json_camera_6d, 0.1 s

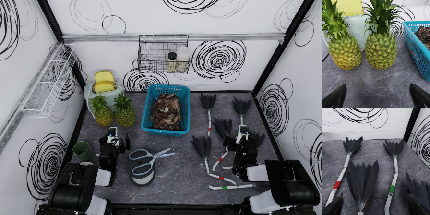R 389 144 950, 11 -55 83, 99 8 -8, 94. L -225 144 935, 0 -60 80, 100 3 2, 94. Camera 929, 0 -63 -78
{"right": {"position": [0.389, 0.144, 0.950], "rotation": [0.020, -0.834, -0.551, 0.994, 0.076, -0.079], "gripper": 0.094}, "left": {"position": [-0.225, 0.144, 0.935], "rotation": [0.034, -0.797, -0.603, 0.999, 0.026, 0.021], "gripper": 0.094}}

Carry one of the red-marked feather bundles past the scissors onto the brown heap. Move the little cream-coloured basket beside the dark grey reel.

{"right": {"position": [0.388, 0.145, 0.949], "rotation": [0.022, -0.851, -0.525, 0.994, 0.075, -0.080], "gripper": 0.094}, "left": {"position": [-0.227, 0.147, 0.931], "rotation": [0.030, -0.819, -0.573, 0.999, 0.015, 0.031], "gripper": 0.094}}
